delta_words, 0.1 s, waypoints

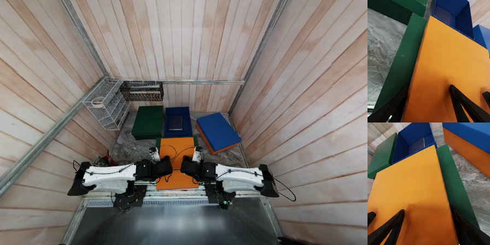R 47 719 283, -21 64 74, 92 38 -6, 91. L -136 721 274, 12 71 69, 90 -37 22, 75. Camera 874, 0 77 64, 100 0 0

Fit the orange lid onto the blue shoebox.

R left 24 up 36 away 3 tipnear 1 tipleft 7 open 1 L right 23 up 38 away 2 tipnear 1 cw 1 tipright 7 close 1
